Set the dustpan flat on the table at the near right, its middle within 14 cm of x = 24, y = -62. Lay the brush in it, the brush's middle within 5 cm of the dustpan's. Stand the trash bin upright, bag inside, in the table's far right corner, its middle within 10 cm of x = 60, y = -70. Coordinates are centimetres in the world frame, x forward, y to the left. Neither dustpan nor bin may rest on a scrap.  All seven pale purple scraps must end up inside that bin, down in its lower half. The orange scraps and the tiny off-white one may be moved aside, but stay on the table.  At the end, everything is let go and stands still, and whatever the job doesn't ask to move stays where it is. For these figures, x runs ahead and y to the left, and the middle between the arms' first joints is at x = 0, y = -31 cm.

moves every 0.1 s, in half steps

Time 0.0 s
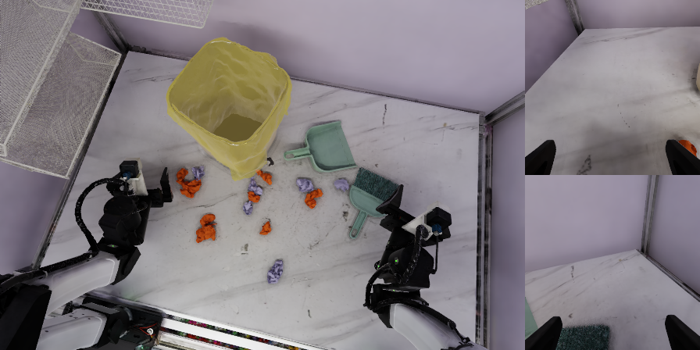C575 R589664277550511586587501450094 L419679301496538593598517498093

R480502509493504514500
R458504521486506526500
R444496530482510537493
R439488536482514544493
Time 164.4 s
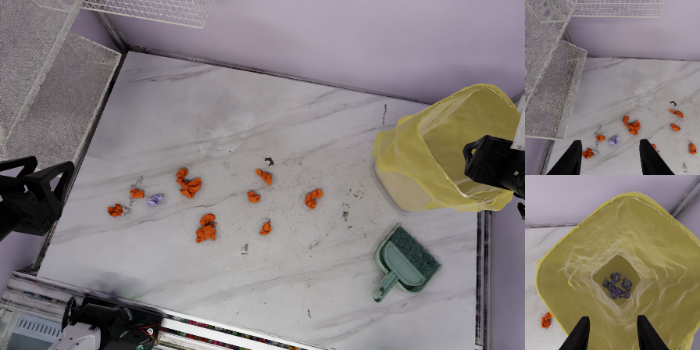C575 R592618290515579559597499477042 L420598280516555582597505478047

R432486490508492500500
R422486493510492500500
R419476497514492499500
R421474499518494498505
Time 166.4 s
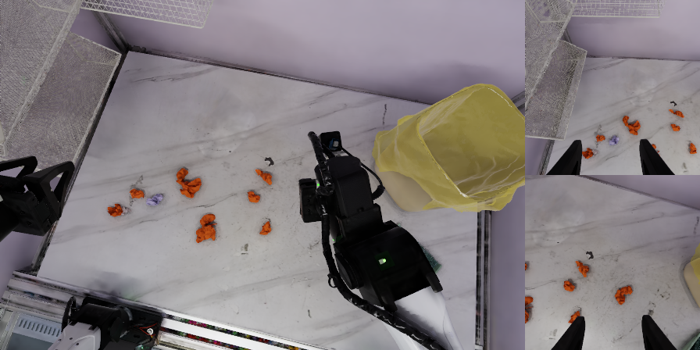C575 R524637283490579561599500517051 L420598280516555582597505478047

R426518510514496505500
R425520514514496505505
R423528515512496505505
R423534513511494503500
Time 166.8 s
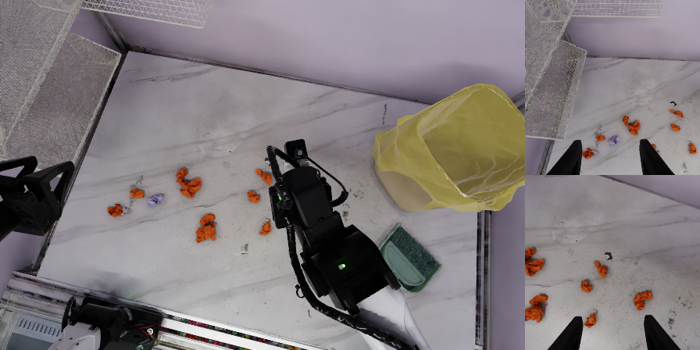C575 R511641281485577562597500524055 L420598280516555582597505478047

R421534513511494503500
R421532513512494505500
R421530513512496505500
R421530513512496505500
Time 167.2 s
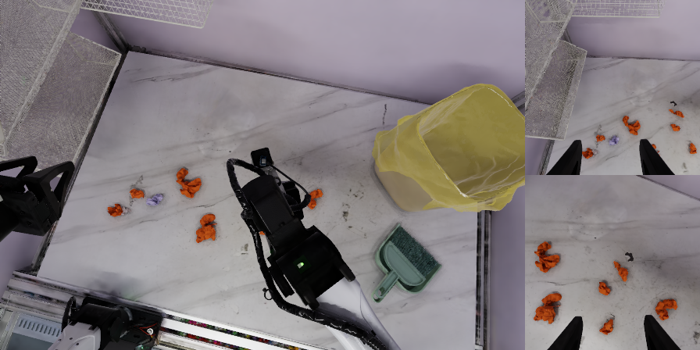C575 R498647280480577561595500531055 L420598280516555582597505478047

R421530513512496505500
R419526514512494507500
R416518517513494509500
R414510517515494509505
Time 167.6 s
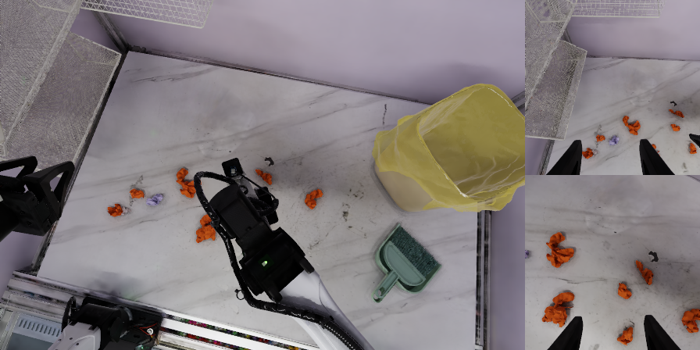C575 R485656279477578558592499538056 L420598280516555582597505478047

R408506521515494511505
R408504519515494511500
R410506518515494511500
R412508518515494511500
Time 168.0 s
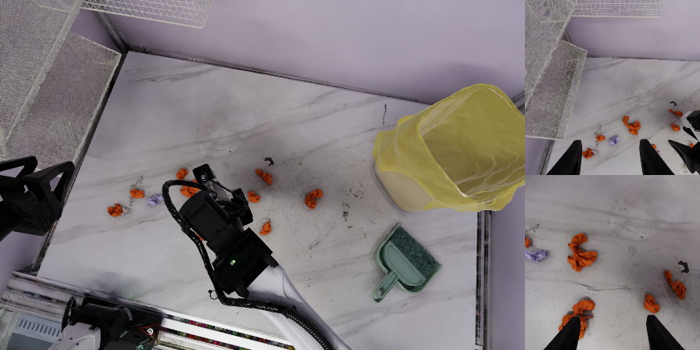C575 R472661278472577557589499545059 L420598280516555582597505478047

R412508518515494511500
R410508518513494511500
R407508517513494511500
R409508514513492511505
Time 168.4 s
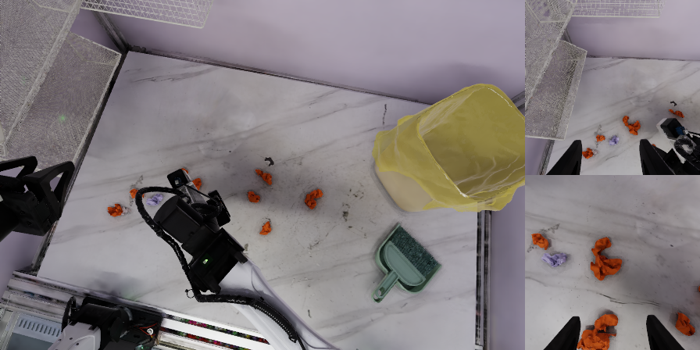C575 R459666278468576556586499551060 L420598280516555582597505478047

R408510512513492509505
R410512512513492509500
R408512512513492509500
R416512511510492508500
